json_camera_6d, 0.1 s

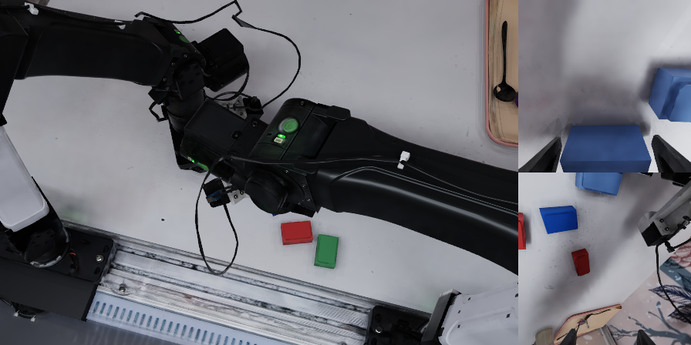R 63 -30 606, 25 -23 94, -38 -92 -12, 53. L -108 -47 787, 0 41 91, 25 88 -40, 82. Camera 720, -1 -41 -91
{"right": {"position": [0.063, -0.030, 0.606], "rotation": [-0.892, 0.324, 0.316, -0.377, -0.918, -0.123], "gripper": 0.053}, "left": {"position": [-0.108, -0.047, 0.787], "rotation": [0.969, -0.228, 0.099, 0.248, 0.884, -0.397], "gripper": 0.082}}

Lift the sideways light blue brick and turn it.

{"right": {"position": [0.037, -0.034, 0.594], "rotation": [-0.856, 0.279, 0.435, -0.414, -0.874, -0.254], "gripper": 0.054}, "left": {"position": [-0.108, -0.047, 0.787], "rotation": [0.969, -0.228, 0.099, 0.248, 0.884, -0.397], "gripper": 0.079}}
